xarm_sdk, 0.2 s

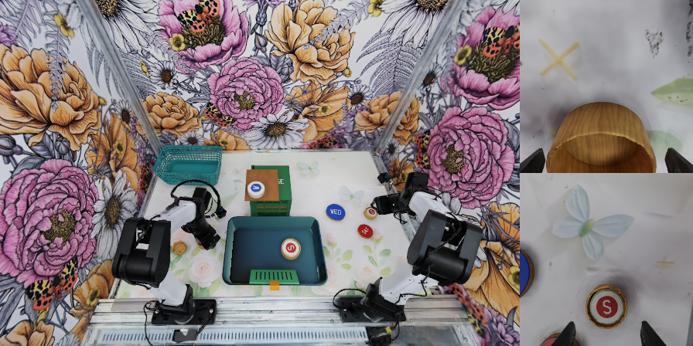R 354 -423 93, 50 11 -86, 20 -98 -1, 50. L 249 273 28, 0 1 -100, -68 -73 -1, 93. Camera -133 47 886, 64 1 -77, -1 -100 -2
right.set_servo_cartesian([353.8, -422.7, 92.7, -179.6, -30.9, 11.5])
right.set_gripper_position(450)
left.set_servo_cartesian([249.4, 272.9, 28.1, -179.7, 0.3, -42.9])
left.set_gripper_position(844)

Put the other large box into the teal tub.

right.set_servo_cartesian([353.8, -422.7, 92.7, -179.5, -30.8, 11.4])
right.set_gripper_position(445)
left.set_servo_cartesian([249.8, 274.2, 28.0, -179.7, 0.3, -42.9])
left.set_gripper_position(580)
